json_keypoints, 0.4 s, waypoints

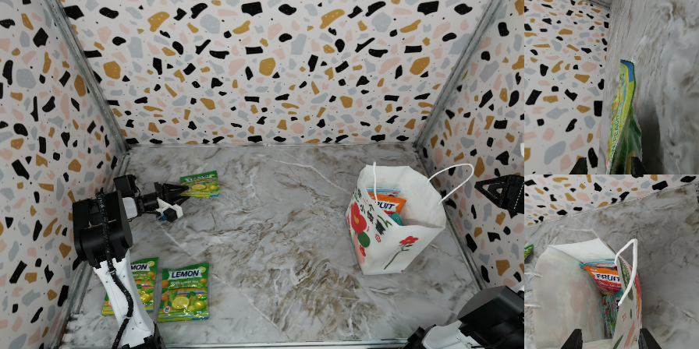R 266 -421 366, 74 32 -59, 7 -91 -41, 39. L 482 292 66, 42 -90 -13, -37 -4 -93, 28. Camera -115 58 883, 63 -1 -77, -2 -100 0
{"right": {"points": [177.2, -459.0, 436.5, 264.2, -393.8, 377.7, 268.2, -447.5, 353.7]}, "left": {"points": [430.8, 399.9, 82.0, 472.7, 291.4, 43.8, 490.6, 293.4, 88.6]}}

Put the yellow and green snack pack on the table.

{"right": {"points": [177.4, -459.2, 436.6, 264.5, -393.7, 378.1, 268.6, -448.4, 353.8]}, "left": {"points": [405.1, 412.9, 79.7, 449.5, 306.8, 31.6, 474.4, 310.3, 94.3]}}
